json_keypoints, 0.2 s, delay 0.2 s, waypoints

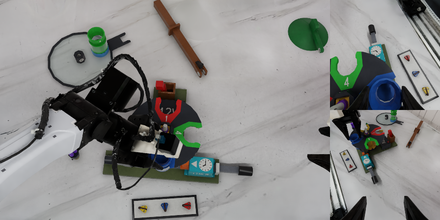R 198 -281 222, 41 67 -62, 85 -52 0, 54. L 212 15 120, -18 -68 -71, -94 33 -8, 44. Camera -10 16 853, 41 -1 -91, -1 -100 1
{"right": {"points": [148.7, -361.4, 296.2, 166.4, -261.6, 222.1, 229.6, -300.2, 222.2]}, "left": {"points": [233.8, 96.4, 205.3, 182.3, 25.2, 117.5, 242.6, 4.0, 122.7]}}

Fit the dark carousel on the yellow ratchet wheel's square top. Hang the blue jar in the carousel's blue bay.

{"right": {"points": [148.6, -361.0, 297.0, 165.8, -261.5, 222.2, 229.6, -300.4, 222.4]}, "left": {"points": [235.2, 96.3, 200.4, 203.3, 17.0, 115.6, 222.0, 10.3, 117.2]}}
